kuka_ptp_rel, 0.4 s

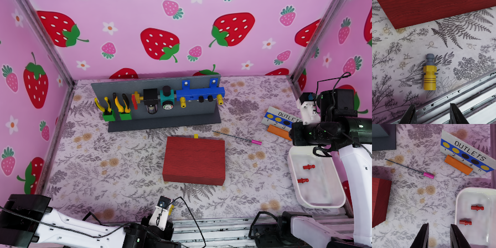R joints -6 65 78 -74 -3 -6, 254 -327 262, 50 0 -87, 0 -100 0, 27. L joints -101 67 27 -37 -38 -73, 63 99 52, 56 -28 -78, -42 -91 2, 36. Camera -90 42 874, 55 -4 -84, -5 -100 1

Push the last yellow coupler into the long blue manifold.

R: GRIP(27.1)
L: PTP_REL {A1 0.07, A2 0.07, A3 0.32, A4 -0.20, A5 0.34, A6 0.22}
L: GRIP(37.4)
